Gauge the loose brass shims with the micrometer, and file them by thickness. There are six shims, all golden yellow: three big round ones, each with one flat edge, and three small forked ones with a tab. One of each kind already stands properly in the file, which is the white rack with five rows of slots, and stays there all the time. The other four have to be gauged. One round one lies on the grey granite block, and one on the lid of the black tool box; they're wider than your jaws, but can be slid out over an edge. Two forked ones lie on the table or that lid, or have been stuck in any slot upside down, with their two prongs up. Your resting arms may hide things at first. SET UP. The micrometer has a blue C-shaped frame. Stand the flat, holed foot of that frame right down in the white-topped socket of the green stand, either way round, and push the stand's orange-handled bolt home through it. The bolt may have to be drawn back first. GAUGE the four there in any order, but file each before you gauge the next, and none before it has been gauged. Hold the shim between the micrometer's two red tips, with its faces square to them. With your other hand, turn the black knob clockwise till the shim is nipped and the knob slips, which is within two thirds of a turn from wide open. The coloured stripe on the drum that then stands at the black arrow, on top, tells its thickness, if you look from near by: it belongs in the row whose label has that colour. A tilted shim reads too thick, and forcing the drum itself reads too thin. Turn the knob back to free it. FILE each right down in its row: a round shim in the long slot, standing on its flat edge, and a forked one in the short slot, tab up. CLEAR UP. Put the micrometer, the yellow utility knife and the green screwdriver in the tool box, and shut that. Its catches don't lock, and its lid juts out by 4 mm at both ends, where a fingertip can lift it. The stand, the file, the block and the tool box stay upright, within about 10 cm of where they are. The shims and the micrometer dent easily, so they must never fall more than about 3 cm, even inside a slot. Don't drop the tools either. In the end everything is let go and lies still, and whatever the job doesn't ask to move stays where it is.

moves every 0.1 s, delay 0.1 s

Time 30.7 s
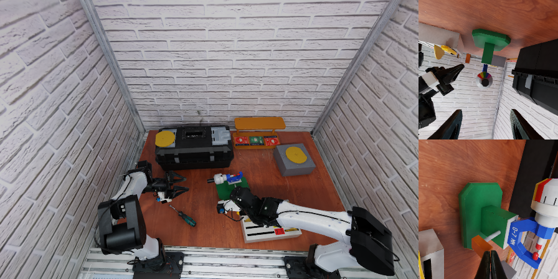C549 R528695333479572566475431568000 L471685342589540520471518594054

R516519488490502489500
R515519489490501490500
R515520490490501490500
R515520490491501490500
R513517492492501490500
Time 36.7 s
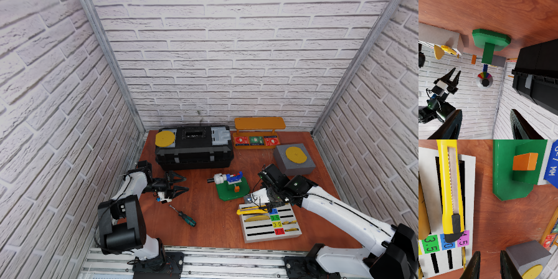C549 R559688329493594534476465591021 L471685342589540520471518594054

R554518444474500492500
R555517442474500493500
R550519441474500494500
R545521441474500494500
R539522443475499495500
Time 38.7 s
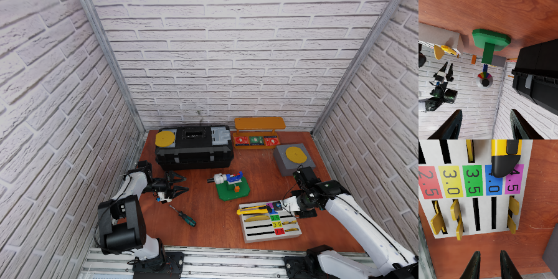C549 R588694316500599513489487599021 L471685342589540520471518594054

R504509462484499499500
R504505470487500499500
R503502477490500499500
R503502483492500499500
R502501488495500499500
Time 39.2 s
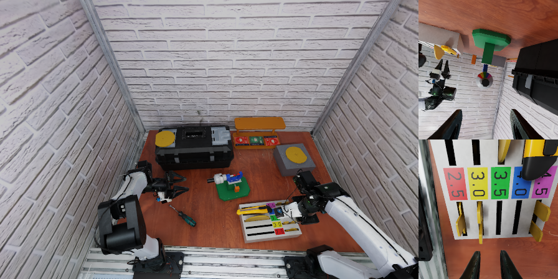C549 R588696309499600503488497599021 L471685342589540520471518594054

R502501493497500499500
R501500497
hold
hold
hold
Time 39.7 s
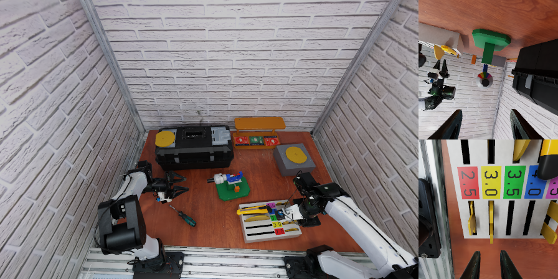C549 R589696307500600499488501599021 L471685342589540520471518594054

hold
R501507502
R501514502
R501513502
R501513505
R500512508
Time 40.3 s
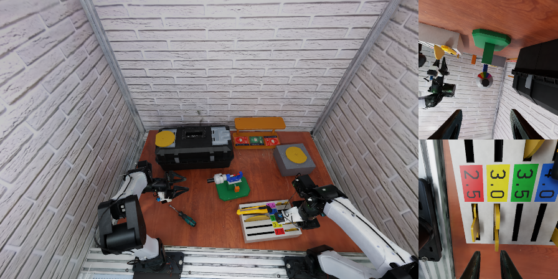C549 R589700305500600497488503599021 L471685342589540520471518594054

R500514507
R500510507
R500508507
R500508507
R501510505
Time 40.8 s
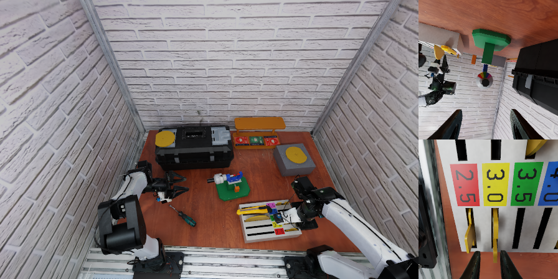C549 R589703306500600498489502599021 L471685342589540520471518594054

R501511505
R501510505
R500507506
R500504506
R500502506
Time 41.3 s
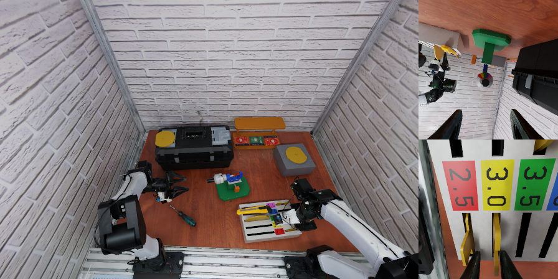C549 R589706306500600498489502599021 L471685342589540520471518594054

R500502505
R500502504
R500501503
hold
hold
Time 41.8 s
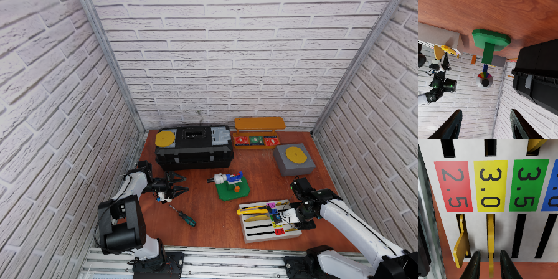C549 R589707307500600499488501599021 L471685342589540520471518594054

hold
R501500500500500499478
R501500500500500499478
R501500499500500500493
R500500500
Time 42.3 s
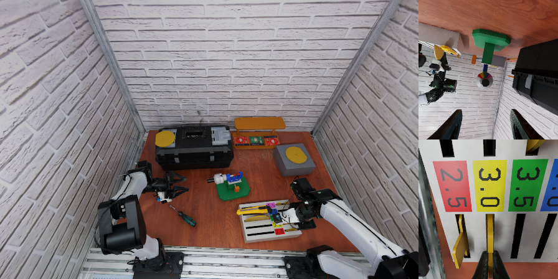C549 R589707307500600500488500599004 L471685342589540520471518594054

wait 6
R500493500 L504498505507502501500
R500486500 L508496509515503501500
R500480500 L511494513522504501500
R500473501 L514493514525504500500
R500471500 L515492515526504499500
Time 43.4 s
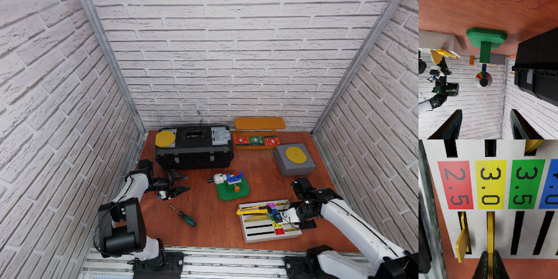C549 R589704307500600500488500599004 L474685344589539523475501597054

R500471500 L516491515527505498500
R501471499 L516492513527506498500
R500471499 L517493512528507497500
R498467500500502500497 L517494510529507497500
R496462502501504501497 L518494509530507497500
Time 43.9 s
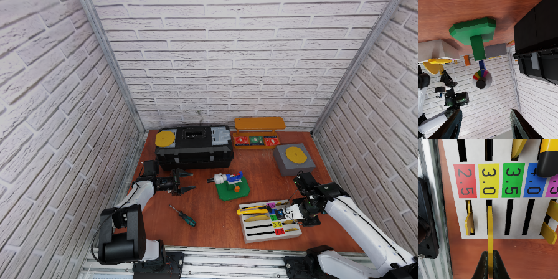C549 R589695307500600499488501599004 L480685346591531526482474595054

R490465507502511504497 L519493508530508497500
R484472509502518506497 L519492508531508497500
R477478512502523509497 L519500504523508497500
R471478516504525511497 L519511498515508497500
R466474522506527513497 L513511498508505498500
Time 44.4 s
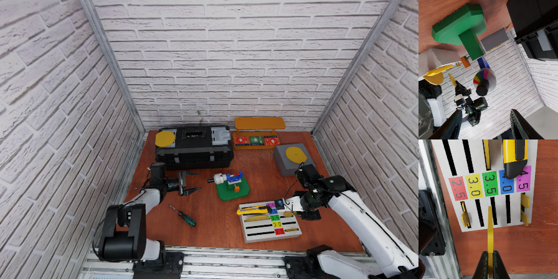C549 R585685312496600504506496600004 L487687346594522525489450586054

R463473527508528514497 L507504500506503498500
R461473531510528515497 L503497503506502498500
R460473533510529515497 L502497503505501498500
R459473535511529516497 L502499502503501499500
R458472536511529516497 L502501501
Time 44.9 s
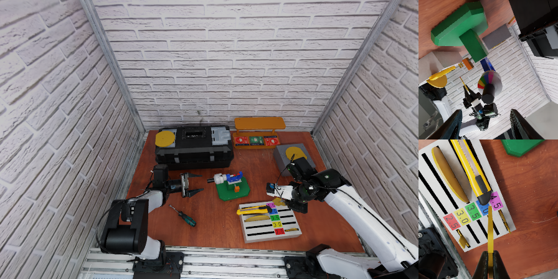C549 R575679319489598513533491594004 L488688346595520524490446584054

R458472537512529516497
R458470538512529516497
R459470539513529516497
R460469540514530517497
R460468541514530517497
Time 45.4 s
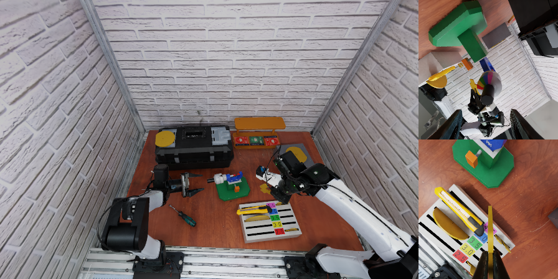C549 R561674328482595526561490579004 L489688346595519524490445583054

R460467542514530517497
R459467543515530518497
R459468542515529518497
R458473541515529518497
R458475541514528518497
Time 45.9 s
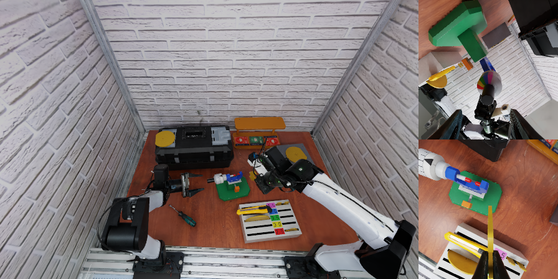C549 R546669339481589542585493553004 L489688346595519524491445583054

R467478534513522516497
R471482531511519514497
R474484527510517512497
R472486525509515511497
R476486522509512510497
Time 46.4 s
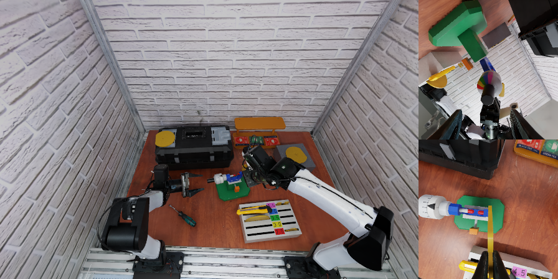C549 R538671345484586548594498534004 L489688346595519524491445583054

R480486519508509509497
R482485517508507508497
R482485516508505507497
R481487515508504507497
R482487515508504506497
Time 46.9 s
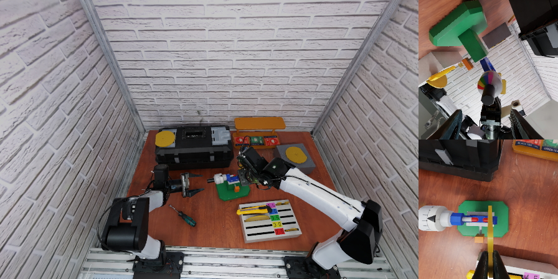C549 R535674347486586549596500528004 L489688346595519524491446583054

R482487515507504506497
R482489514506504505497
R484487514507503505497
R486484513507503506497
R488482512507502506497
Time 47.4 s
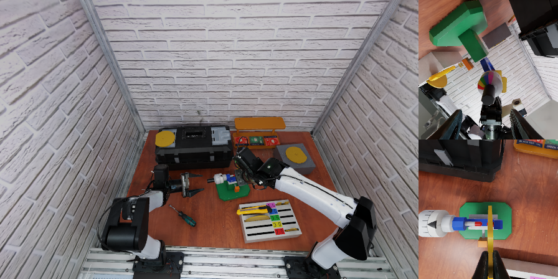C549 R533676347487586549597500526004 L489688346595520524491446583054

R488482512507502506497
R488482512507502506497
R488482512508502506497
R489484511507502505497
R493489508505501503497
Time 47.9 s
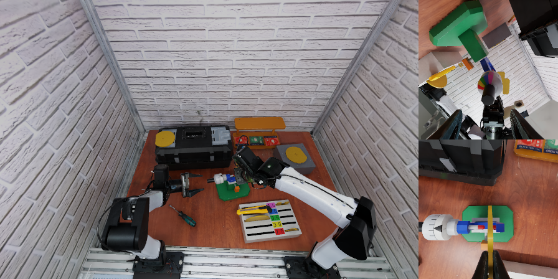C549 R531673349484584552597503525004 L489688346595520524491446583054

R497494505503501501497
R500499502
hold
hold
R500502499
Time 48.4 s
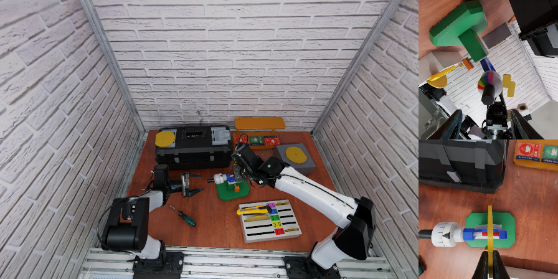C549 R530671351484582555597504524004 L489688346595520524491446583054

R500502499
R500502499
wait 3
R500504498 L505500501507501500500
R500507497498499499497 L510500503515502499500
R500512497497499498497 L514500505522502499500
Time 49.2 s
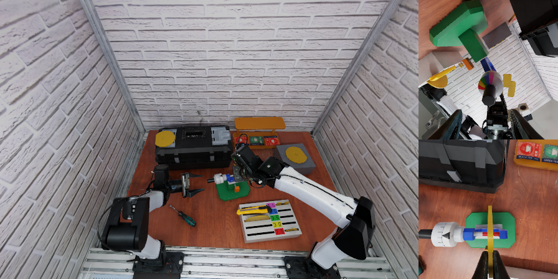C549 R529671350484582555597503524004 L490690345596519522492443582054

R500516498496499497497 L515496509527501499500
R500519498496499496497 L514490512531500499500
R501520498496499496497 L514487514533500499500
R502519497496500496497 L514487514534500499500
R502519497496500496497 L513488512533499499500
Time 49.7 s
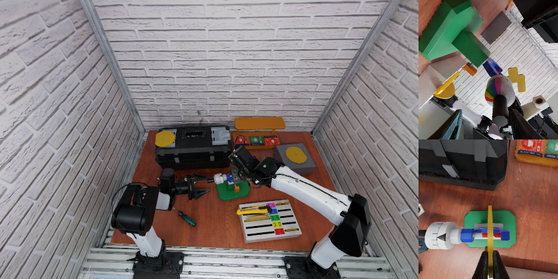C549 R529675351486584553597501524004 L496692346597513521495427568054

R502516497496500497497 L509487511527498499500
R503516497496500497497 L503486509521497499500
R503515497497500497497 L500486508515497499500
R503515497497500497497 L499490507511497500500
R503516497496500497497 L499493506508498500500
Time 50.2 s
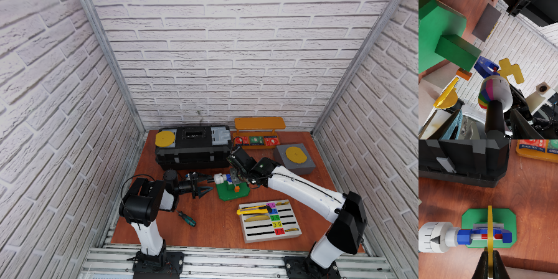C549 R529679351488585551597499524004 L500690347597507522494415552054

R503516497496500497497 L499495506507498500500
R505513497497500497497 L499495505506498500500
R507510498497500498497 L499497504504498500500
R507508498 L499498503
R506508498 L499499502
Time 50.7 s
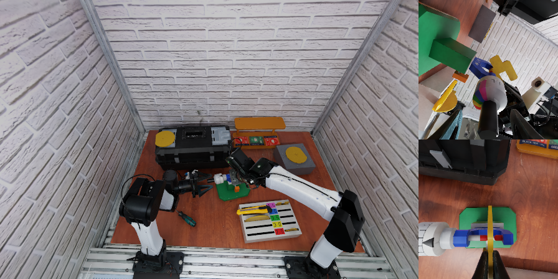C549 R529681351489586550597498524004 L499689348597505524493412546054

R505508497
R505508497
R505507497
R505507497
R504505497
R503503498
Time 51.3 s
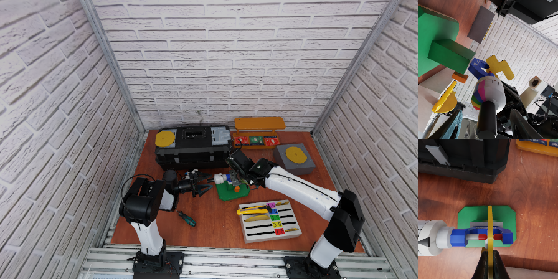C549 R529682351490587549597497524004 L499689348597505525493411546054

hold
hold
hold
hold
L501500500500501500460
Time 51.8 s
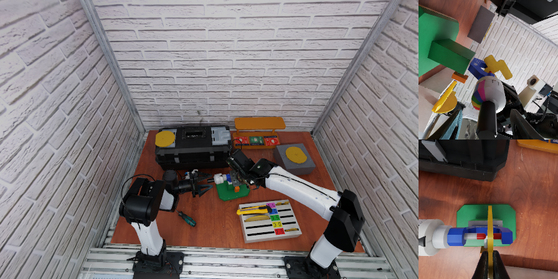C549 R530683350490587548597498524004 L499689348597505525493411546054

L501500500500501500460
L500500500500500500478
L500502499499500500495
L500502498499500500495
L500502498499501500495
L500502499521501506505
L500502499543502511500
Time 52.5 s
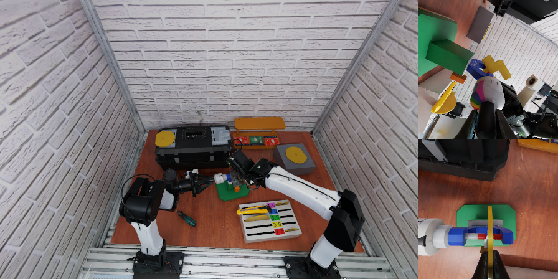C549 R530683350490587548597497524004 L499688349597505525493410544019

L500502498561503515500
L500502498570503518500
L500502497575503519500
L501502497578504520500
L500503497557503515523
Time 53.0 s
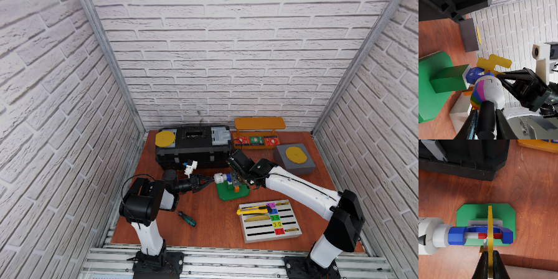C549 R530683350490587548597497524004 L500688348597503526511404473019

L500503497535502510523
L500502497518502505514
L500500497509501502500
L500499497505501501500
L501499497503501501500
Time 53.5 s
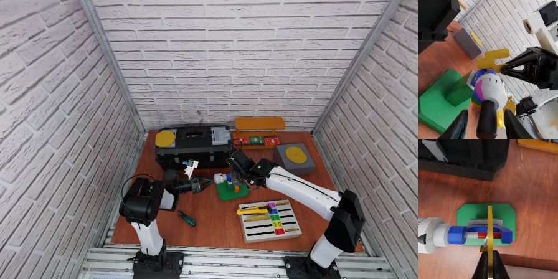C549 R530683350490587548597498524004 L500689348597504525519422440041

L500499497480500495500
L500499498457499489500
L500499499437498485500
L500498499427498482500
L500498499422497481500
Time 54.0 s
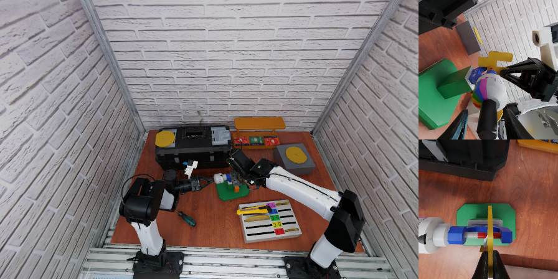C549 R530683350490587548597498524004 L500690348597505525510403478041

L500498499419497480500
L500498499440498485489
L500498500462498490489
L500498500480499495493
L500498500489500497500
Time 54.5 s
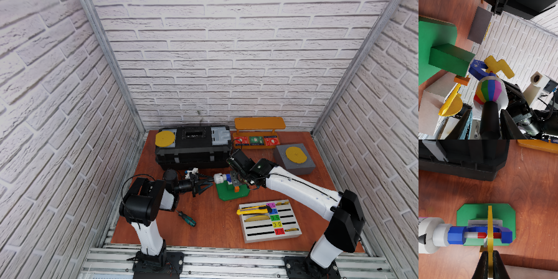C549 R530683350490587548597498524004 L500689348597506524496408539031

L500498500493500498500
L500498500495500498500
L500498500497500499484
L500498500499500499484
L500499500500500500491
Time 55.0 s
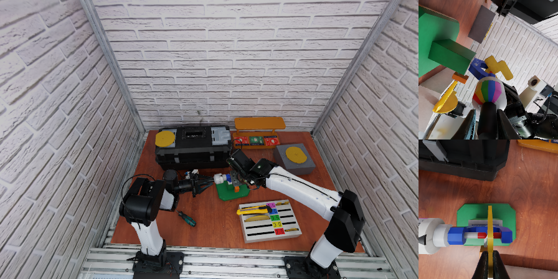C549 R530683350490587548597498525004 L500689348597505524494411545019

L500501499499500500495
L500501499499500500495
hold
L500501499520501505506
L500501499541501510500
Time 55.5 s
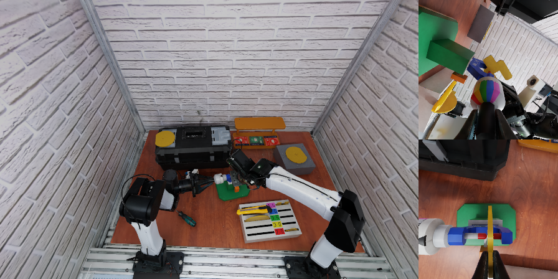C549 R530683350490587548597498525004 L500689348597505524494410544019

L500501500560502515500
L500501499570503517500
L500501498574503518500
L500501498576503519500
L500502498577503519500
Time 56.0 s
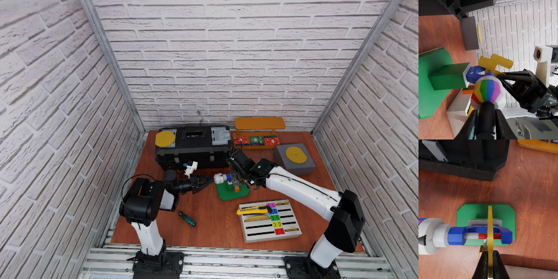C549 R530683350490587548597498524004 L500689348597504525509403479019

L500502498578503520500
L500502498578503520500
L500502499579503520500
L500502499565502516500
L500502500552501513500
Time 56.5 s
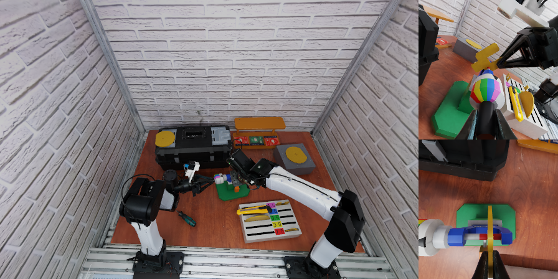C549 R530683350490587548597498524004 L500689347597502524523467408018

L500502500541501510500
L499502500536501509500
L499502500533501509500
L500502500532501508500
L500502499531501508500
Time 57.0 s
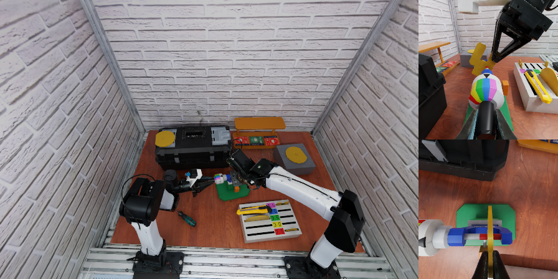C549 R530683350490587548597497524004 L500690348597502523523512403018

L500502499530501508500
L500502499530501508500
L500502499529501508500
L500502499529501508500
L500502499529501508500
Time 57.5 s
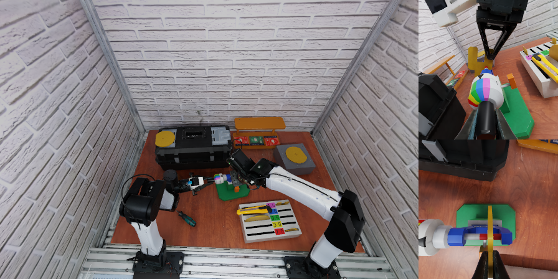C549 R530683350490587548597498524004 L500690348597502523519546413018

L500502499529501508500
L500502499529501508500
L500502498542502511500
L500502498555503514500
L500502498565503516500
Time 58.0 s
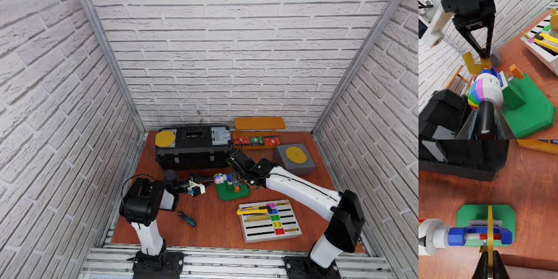C549 R530683350490587548597498524004 L500690348597502523512579440018

L500502498571503518500
L500502497553503514500
L500502497533502509500
L500502497516502505500
L501503497508502503500
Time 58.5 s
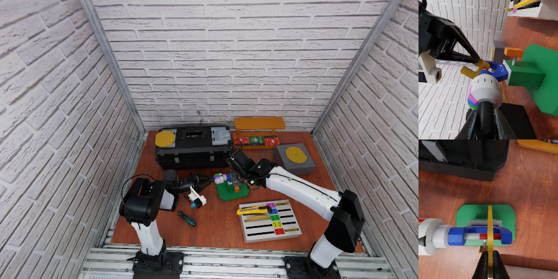C549 R530683350490587548597498524004 L500690349597503522498600495018

L501503497504501502500
L501502497
L500502498
L500503498
L500503498
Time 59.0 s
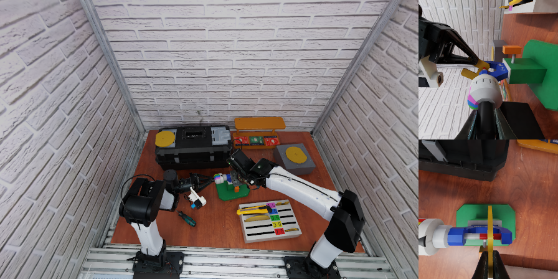C549 R530683350490587548597497524004 L500690349597503522497600500018

L500503498518502505500
L500503498539502510500
L500502498535502509500
L500503498523502506500
L500503498511501503500
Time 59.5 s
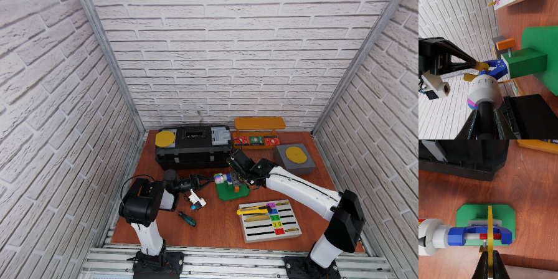C549 R530683350490587548597497524004 L500689349597504522490596527018

L500503498505501502500
L500503498
L500503498
L500503498
L500502498
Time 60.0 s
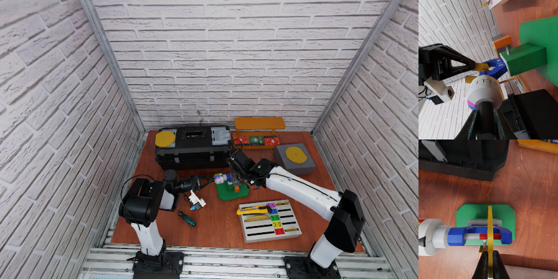C549 R530683350490587548597497524004 L500689349598504522488592536018

L500502498
L500502499
L500502499
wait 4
L500502499478500495500
L500502499458499490500
L500501499441498486500
L500501499433498484500
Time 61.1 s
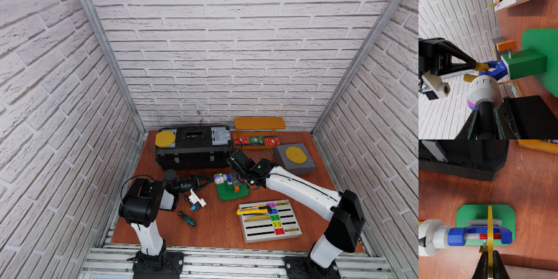C549 R530683350490587548597498524004 L500690348598504521493598517018

L500501500428498483500
L500501500426497482500
L500501501425497482500
L500501501425497482500
L500501501425497482500
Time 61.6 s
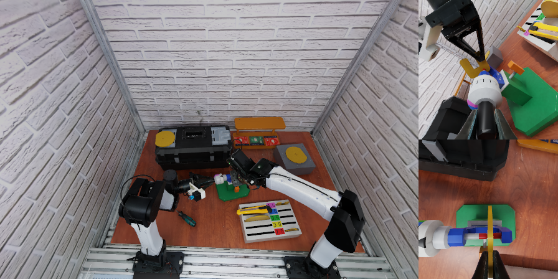C549 R530683350490587548597498524004 L500690347598502521511578439018

L500501502426497483500
L500502502426497483500
L500502502426497483500
L500501502426497482500
L500500502426496482500
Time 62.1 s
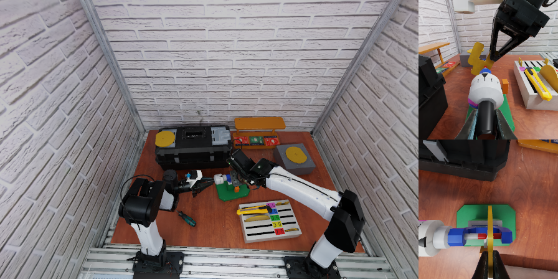C549 R530683350490587548597498525004 L500690347597503523523489403018

L500499503427496483500
L500499503428496483500
L500499504448496487500
L500499505467497492500
L499500505484497496522
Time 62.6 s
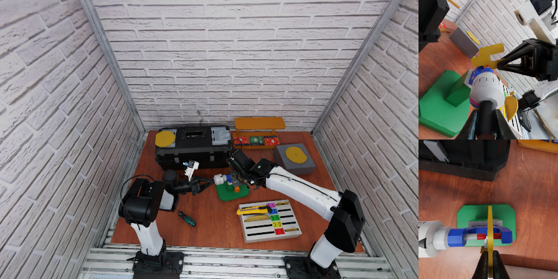C549 R530683350490587548597498525004 L500689346597504522517423439018

L499499506493497498522
L500497508499497499513
L500491511506496499500
L500489512508496499500
L500489512509497499500
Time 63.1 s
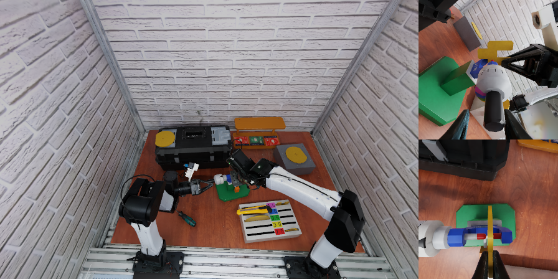C549 R530683350490587548597498525004 L500692345597506522516414451039

L500489510509497499500
L500492507507498500500
L500495503504499500500
L500498501
hold
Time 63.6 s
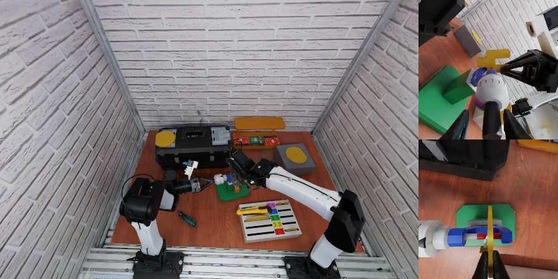C549 R530683350490587548597498524004 L500690348597504525517418446039

hold
hold
hold
R498500500
R496500500
